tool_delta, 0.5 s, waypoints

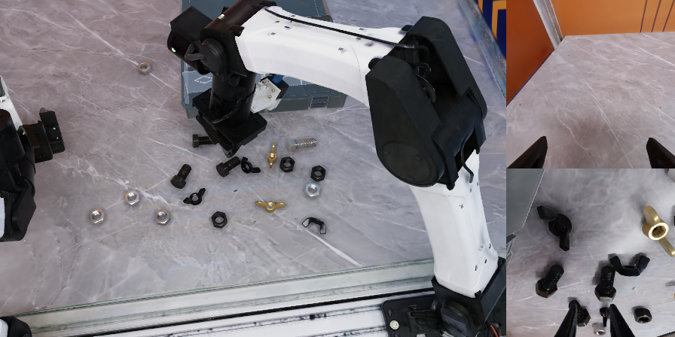R -44 648 405, -13 99 -4, 67 6 -74, 31. L -389 627 437, -37 37 85, 93 13 35, 95. Camera 706, 0 87 49, 100 0 0

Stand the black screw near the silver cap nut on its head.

R501512506494503500499
